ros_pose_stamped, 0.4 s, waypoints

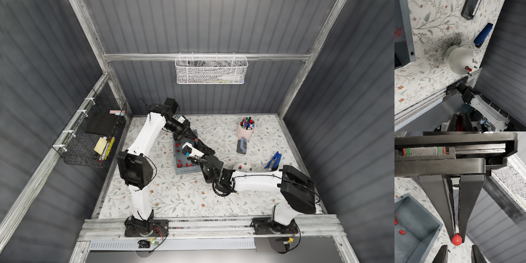R 309 58 260, 96 29 -3, 23 -67 70, 24. L 343 72 259, -9 -76 -65, 22 -65 73, 8. Camera -139 62 887, 64 0 -77, -2 -100 -1
right_pose: {position: {x: 0.3090, y: 0.0577, z: 0.2604}, orientation: {x: 0.615, y: 0.368, z: 0.677, w: 0.167}}
right_gripper: {position: 0.0237}
left_pose: {position: {x: 0.3428, y: 0.0722, z: 0.2590}, orientation: {x: 0.904, y: 0.085, z: -0.087, w: 0.410}}
left_gripper: {position: 0.0083}

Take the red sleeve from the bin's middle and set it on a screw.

right_pose: {position: {x: 0.3131, y: 0.0584, z: 0.2549}, orientation: {x: 0.619, y: 0.373, z: 0.669, w: 0.172}}
right_gripper: {position: 0.0234}
left_pose: {position: {x: 0.3428, y: 0.0724, z: 0.2588}, orientation: {x: 0.904, y: 0.085, z: -0.087, w: 0.410}}
left_gripper: {position: 0.0037}
